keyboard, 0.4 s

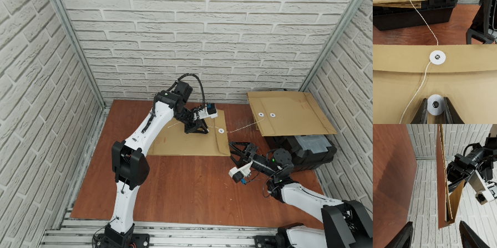R 187 677 422, -83 2 56, -1 -100 2, 60. L 84 657 505, 71 70 -1, 0 -1 -100, 23. Camera 889, 1 78 63, 100 -1 0

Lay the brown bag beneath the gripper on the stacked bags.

R> a11 r2 s3 q3 x1 L> x23
